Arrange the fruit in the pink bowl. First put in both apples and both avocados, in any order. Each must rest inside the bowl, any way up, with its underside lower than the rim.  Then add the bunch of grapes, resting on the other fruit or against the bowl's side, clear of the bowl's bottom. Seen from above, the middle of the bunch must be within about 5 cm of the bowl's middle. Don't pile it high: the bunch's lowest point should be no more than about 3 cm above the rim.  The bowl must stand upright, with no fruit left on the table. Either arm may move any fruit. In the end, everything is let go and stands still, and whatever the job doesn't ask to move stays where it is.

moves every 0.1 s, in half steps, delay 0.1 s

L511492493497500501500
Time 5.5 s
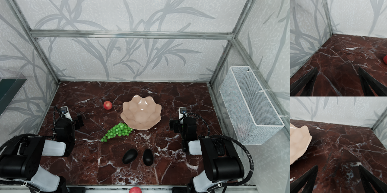C551 R558707379496545589599493508095 L398700377465532588594508534094

L521482487495502502500
L547470469487504502500
L571462453480506503500
L587474439468508505500
L588492430455506507500
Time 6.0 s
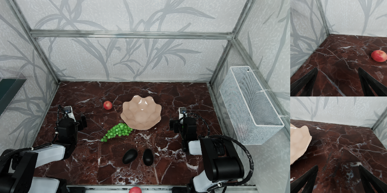C551 R558707379496545589599493508095 L408693373471535589596509527094

L589512420443508511500
L589526408437510515500
L593530396431516516500
L597528390428520517500
L599524386428526514500
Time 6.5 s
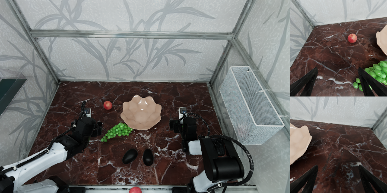C551 R558707379496545589599493508095 L435691360485559579598517505094

L600526384428532514500
L602528381428536510500
L608524382433540505500
L613524385438540499500
L620522386445540496500
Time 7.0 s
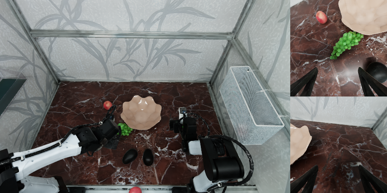C551 R558707379496545589599493508095 L461693341501586552594517471094

L616528393453536494500
L616534400460532493500
L587536423471520495500
L567534443481510496500
L537516471490502497500
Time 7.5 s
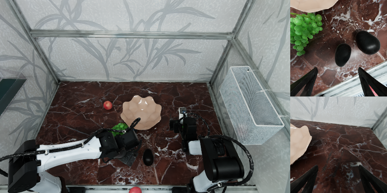C551 R558707379496545589599493508095 L483700323512596526585504447094

L523502488496500495500
L514492499
L511490501
L509490500
L506490501
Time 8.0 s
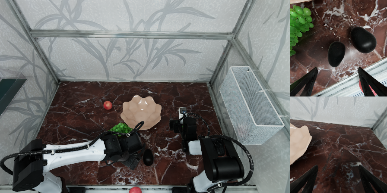C551 R558707379496545589599493508095 L486702320514596523584501446094

L504492500
hold
hold
L497502498
L497502498
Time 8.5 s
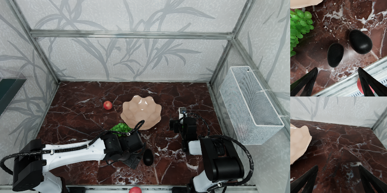C551 R558707379496545589599493508095 L487701321515596524585500447094

hold
hold
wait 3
L499516506500506500500
L497532514500510500500
L495564525500524500500
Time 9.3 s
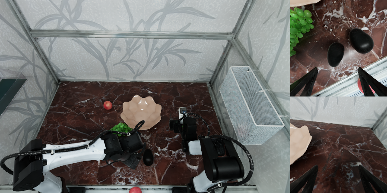C551 R558707379496545589599493508095 L487702321514596523584500446094

L493594533500536500500
L496594532502532501495
L509576526502524497495
L517550519505516491490
L515540518505510491490
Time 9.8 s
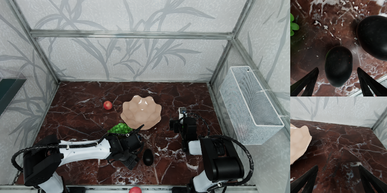C551 R558707379496545589599493508095 L485717324515597519575501434088

L506528515503506495490
L500520512502502497490
L495512509502502497490
L492510507501500498490
R492488486498498499500 L488510505502500501490
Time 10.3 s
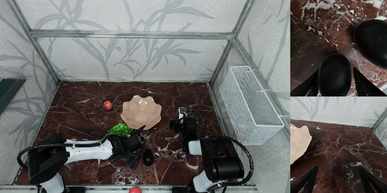C551 R558707379496545589599493508095 L488720325518596520573500432069

R484478472495496497500 L488508505502500501490
R459462431487490495500 L490502506500500500490
R438452398481484494500 L494494503500500500490
R426470364467478488500 L500472504501500498490
R428502344453476485500 L502452505501500498490
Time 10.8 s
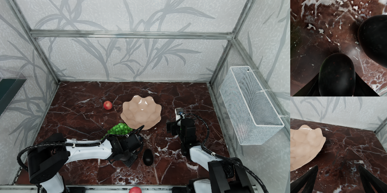C551 R549696370488545588598491517095 L487721326518596520573500432055

R431536330439470482500 L508414527500494496490
R436542326434468479500 L519378552499488490490
R437528327438464479500 L530368588497478485495
R437516327444462482500 L529378606495472484495
R442512327449462485500 L526412616490468485495
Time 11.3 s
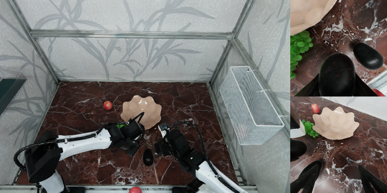C551 R528696338468569565586493550095 L491704337523595522578496438053

R444508331453462489500 L525446618482466487505
R444504339459466495500 L527480619477466487500
R440498346465470501500 L533490624478466485500
R435506355470476504500 L536508619481468485500
R428512363475480507500 L536524615484472484500
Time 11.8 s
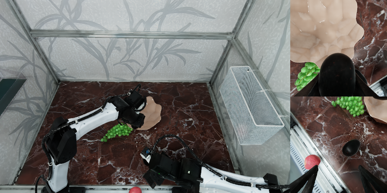C551 R512697302454584529561506579095 L498695367528593523589483458053

R442520400484494507500 L528532580486480488500
R445516434490506513500 L521530556489486491500
R462500474496514516500 L514512524491492495500
R476494498499514513500 L514496508496496495500
R489492507501512510500 L510488499498496496500
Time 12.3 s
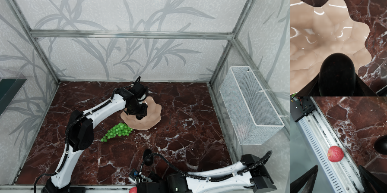C551 R503703283452587515553514584095 L502702382530593520592477469053

R495494509503508506500 L505490498
R498496508504506505500 L507490499
R500498509503506502500 L507488499
R501498507 L507490499
R500496504 L505496498
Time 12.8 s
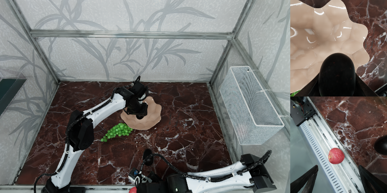C551 R502702284451585517555516582095 L503701383531593520592476471053

L502502497
hold
hold
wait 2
R492512493499500497500 L508524502
R485524487498500492500 L515546506
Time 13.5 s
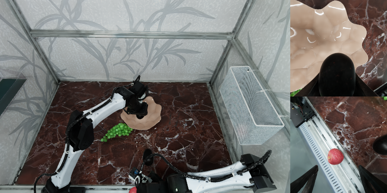C551 R502702284451585518556515581095 L503701383531593520593475472053

R473550482497502480500 L524578511
R466568483497506473500 L531602511
R461560487496506482495 L528594507
R459546491494504494495 L528574504
R464532495495502504490 L520538505
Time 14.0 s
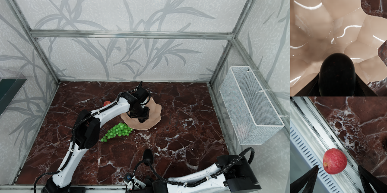C551 R500715282466592519559505580092 L506716384530594518593476473053

R467530497494502506490 L515516506505502496500
R480524495495500504490 L510508503504502498519
R492520498496500500490 L506510501503502499519
R501514498497500498490 L498494499502500501512
R503512499495500497490 L491478500
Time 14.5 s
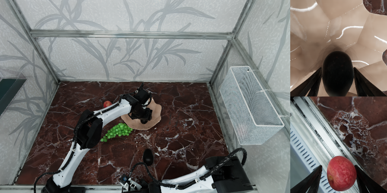C551 R495718281463591519559508580074 L508718385532593520593474472070

R505512498496500495490 L462440506501500503513
R507514499496500495490 L435402514502500505513
R507508499497500494490 L397380531507500508517
R505500498498500496490 L364364549512500511511
R505476503499500497490 L339386556513500517506
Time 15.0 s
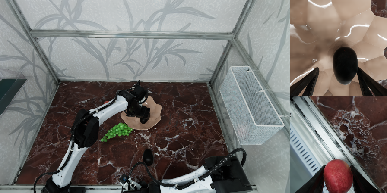C551 R495718281463591518560509580056 L499711387528595517594478474090

R505454507499500497490 L330418557512502523500
R504424541499502497495 L328454552509504528500
R499400571500502500495 L329472550510504531500
R500406613500504500495 L333476550511506529500
R507426633502500497505 L340480552511506525500
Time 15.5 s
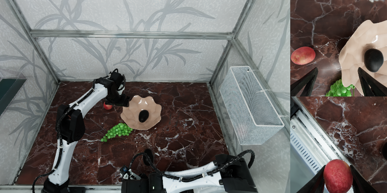C551 R494709290463591519565510576054 L467702400516596521597489477093

R512454645501496494500 L374490539510508519500
R508468645499492493500 L409502527508508514500
R498476641498490495500 L452502512507510511500
R492476645499490497500 L483498502505510507500
R489472645502492501500 L495486502506508506500
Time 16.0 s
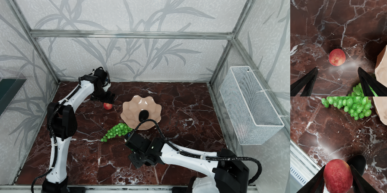C551 R497702323469592522573509567054 L446705406509597523597497477093

R487470649502494504500 L495482504507504504500
R488470652502494504500 L495482504507504504500
R487472653501496503500 L495482504507502504500
R489478653501496503500 L496484502507502504500
R490482651499498502500 L497484501
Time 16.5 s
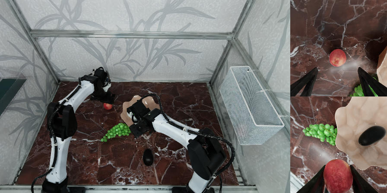C551 R496699357470592525578508562054 L445705407508597524597498474093

R494494644497498501500 L498486499
R496504640497498501500 L500488500
R497514602 L503494499
R499520571496494500500
R496512528496492500500 L504504498
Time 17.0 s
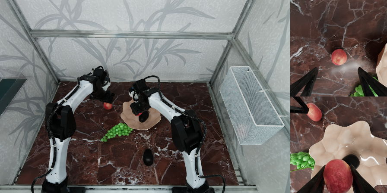C551 R496701388470591528581508558054 L445702407507596527597500474093

R492500507497492501500 L501504498
R490492497499492502500 L501504498
R490490497499494502500 L501504498
R489488499499494502500 L501504498
R489488499501494503500
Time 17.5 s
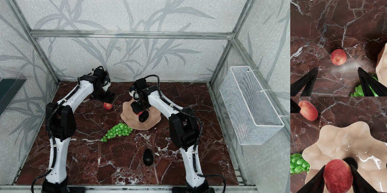C551 R496703390471592526580509559055 L445702407507596526597500474093

R491492500
R497500498
hold
hold
hold
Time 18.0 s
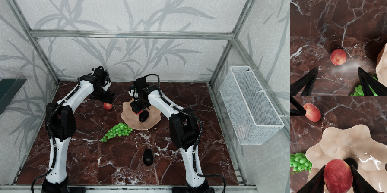C551 R495701391469592526579509561055 L445702407507596526596500474093

hold
R491518504 L501516503
R482536508 L500532504
R473558515 L503558511
R468572516 L504580518
R469564514 L504582521501500498495
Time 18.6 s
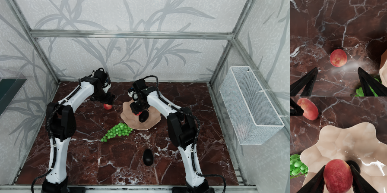C551 R494707391470592524578510561055 L445706407507596526596500474093

R474550513 L504586521498500499495
R491536508 L504576518498500499490
R497526505 L502564517498500499490
R499518502500506500519 L501548510498500499490
R499516502500504500519 L501538507497500501490
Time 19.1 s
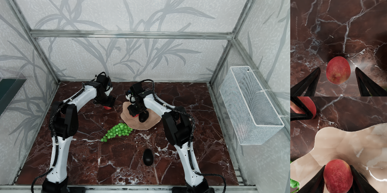C551 R490714393468592525577510563058 L446716409507596527596500474080

R505498496498504499512 L498534503497500501490
R507482492 L497532501496500500490
R518452464497508498509 L498532499496500500490
R527422440498512496509 L497532498495500502490
R539406398498522496518 L497524498495500502490
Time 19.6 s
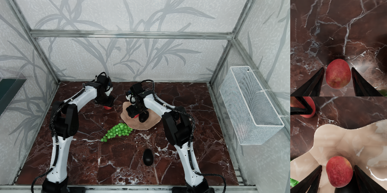C551 R491714391470593523578510562078 L446717410508596528596500474061

R544400369498532495514 L497510498496500500490
R546424349498542492507 L501474498498500499490
R549452349497550489500 L504448498500498500490
R556476348495558488500 L533404494508498498490
R561484351496562486500 L566368489516500495490
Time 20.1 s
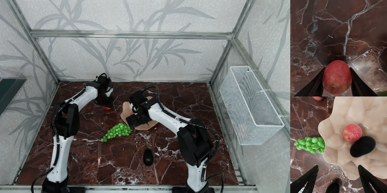C551 R497700363477595523587509549093 L446718410507596526597500474053

R565484353499564486500 L610352480527500492495
R564482355502564488500 L640340476539498488495
R568492359504560489500 L658358477547496485495
R571500363504556489500 L660388481550492485505
R563514400506546490500 L651442485545488486500
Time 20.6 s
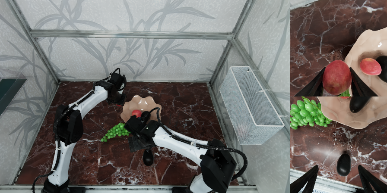C551 R505698331491597524597504524093 L472700403513591539595500468052

R554522434507538492500 L646478491543486485500
R542518475508530493500 L610494500536486488500
R532508495509522496500 L581504511529486489500
R522496506511514497500 L537504521520486493500
R519496506510510499500 L506498526515486494500
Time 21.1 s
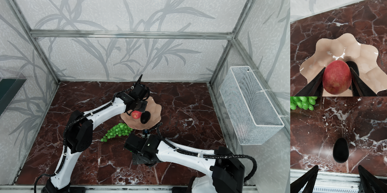C551 R510701319498597524600500509093 L500700397518582555595501467053

R520496505508508498500 L491488525511488497500
R520496505508506498500 L493482521509490496500
R516496504508504498500 L493484517506492497500
R510496503506502497500 L493486517506492497500
R506500501 L494486515505494498500
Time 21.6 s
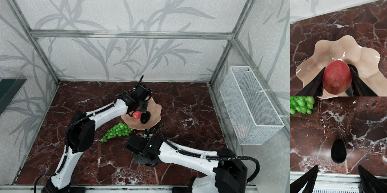C551 R512701319498596528600500506093 L501701398517580558596501471053

R504502500 L496488511
L495490509
L499492506
L502492505
L503492502
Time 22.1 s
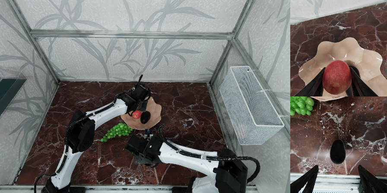C551 R512701320499596529600499505093 L500701399515579560596502473053

L503494502
hold
hold
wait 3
R496514502 L503520506
R493530508497502501500 L506538515
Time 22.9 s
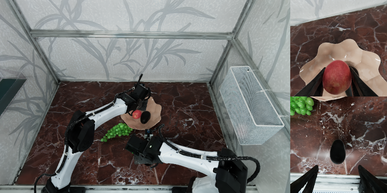C551 R512701320500596529600499505093 L500700400516578560596501473053

R492560514 L507562525
R484582521499504502500 L507578532
R483582522501504503495 L507568529
R478568522502502505495 L509550526
R476546523504500509490 L509520517502504497500
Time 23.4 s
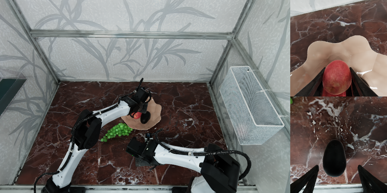C551 R513714320504596527600495504091 L500713404513579559597502475053

R478536522504500509490 L512502511503504495500
R481524517502500508490 L510498506502506497519
R486516513502498505490 L508502502501506498519
R488510509500498504490 L505488496501506498512
R493508505499498502490 L500474491
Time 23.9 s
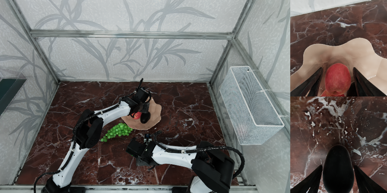C551 R511719323501596529600498503073 L501714406514578561597502475070

R495506504499500502490 L481440473494504499510
R496506502497500501490 L461408455492502498510
R496502502497500501490 L428384429484500496519
R496498502497500501490 L404374414476496493514
R495474504499498502490 L388396402468492491508
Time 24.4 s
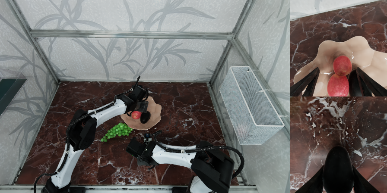C551 R511719323501596529600498503057 L495703401514580558597500475089

R493452508499498502490 L377428393458490492500
R482416536499494502490 L371462379452492496500
R472386562500490504495 L372474372448492498500
R463386601502482505495 L378480371451494497500
R463406617498474499495 L383480374458496497500
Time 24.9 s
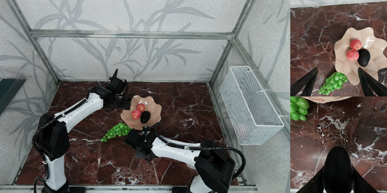C551 R508708331499596529600500504055 L470687387513589544599492485093

R465444630495468493505 L410498391467498497500
R459466633493462492500 L437514412476502498500
R457482632493462496500 L473518439483506497500
R453490632496464500500 L492516454488508498500
R458502603496470500500 L497504469492508498500
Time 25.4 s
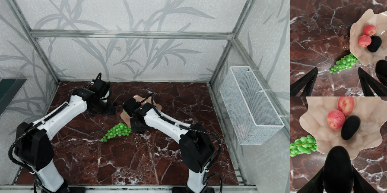C551 R500698361496596529598499517055 L455686374512594532599490492093

R466512573497476501500 L498498471495506497500
R478508531497482501500 L497498473495506497500
R484498512496488502500 L497498473495506497500
R488488505500492504500 L498496478497504498500
R489486507502496505500 L499496486
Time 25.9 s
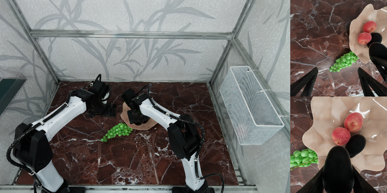C551 R497701372494596526596498528055 L455686372514594530599489490093

R490490506 L499500490
R490490506 L498504495
R490490506 L499504497
R492490507
R495496504
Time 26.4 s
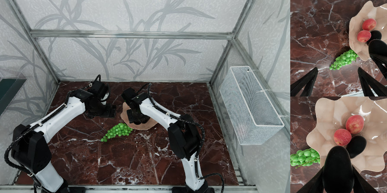C551 R496700372493596526596499529055 L455686371514595529599489489093

hold
hold
hold
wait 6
R497508501494490506500 L502506497500510500500
R493514501491480511500 L503510490501522498500
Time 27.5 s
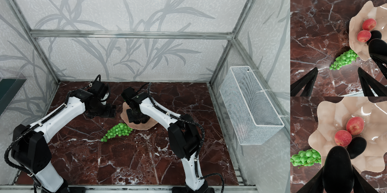C551 R495700373491596526595500530055 L455686371514595529599489489093

R487522502486464524500 L506518485506544497500
R479528500483452534500 L510516483511562493500
R476534493485448535500 L514512487519578490500
R471534490487450534500 L521508491526588487500
R467534486491462527500 L524508490531594486500
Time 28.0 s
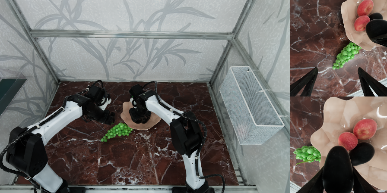C551 R495703375474595515587516546055 L454692366523594524591488461093

R464534486495472520500 L527508490536598486500
R472526489498484512500 L528506491539596483500
R480520491498490508500 L529506489542592482500
R487512490499494506519 L530508487537572484500
R490510490498494503519 L529510485531554486500
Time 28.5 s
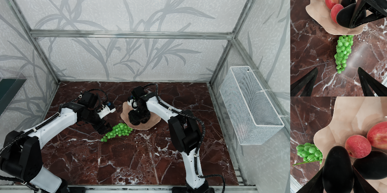C551 R492708375464593509579525556058 L455697361541589521558492419093

R497492489498496503512 L527500492523534488500
R506472490 L522490501516520488500
R538438482498502499513 L520484509512512491500
R567402476499506497512 L517486507508508491500
R606380463508520491516 L514488503506506494500
